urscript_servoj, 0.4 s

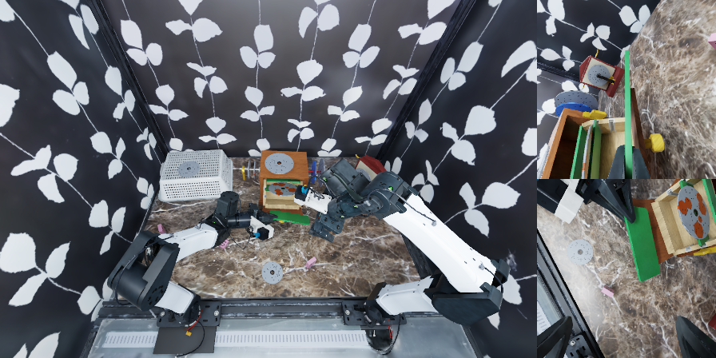R joints 45 78 96 -82 -2 -22, 197 -97 295, 26 33 -91, 90 -42 11, 95. L joints -27 84 37 22 47 79, 275 28 161, 22 -93 -30, -57 12 -81, 5. Camera -122 56 856, 64 -1 -77, -1 -100 1
servoj([0.7788, 1.3688, 1.6792, -1.4368, -0.0383, -0.3761]) # right
rq_move(2) # right
servoj([-0.4690, 1.4699, 0.6419, 0.3906, 0.8117, 1.3797]) # left
rq_move(241) # left

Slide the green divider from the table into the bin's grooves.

servoj([0.7806, 1.3673, 1.6759, -1.4303, 0.0118, -0.3560]) # right
rq_move(0) # right
servoj([-0.3644, 1.6482, 0.7373, 0.5279, 0.8022, 1.3413]) # left
rq_move(255) # left
